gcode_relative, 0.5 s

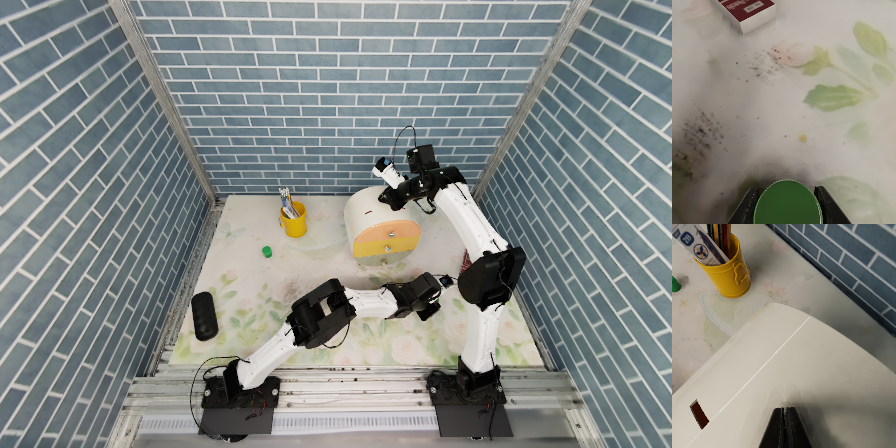R 489 -101 265, 45 52 -73, 75 -66 -1, 0. L 253 -271 25, 31 -68 -66, -91 -41 0, 33. Camera -128 59 881, 64 -2 -77, -1 -100 1

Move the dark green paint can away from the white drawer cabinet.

T2 G91 G1 X0.3 Y-0.3 Z-9.8 A0.0 B0.0 C0.0 S22.2
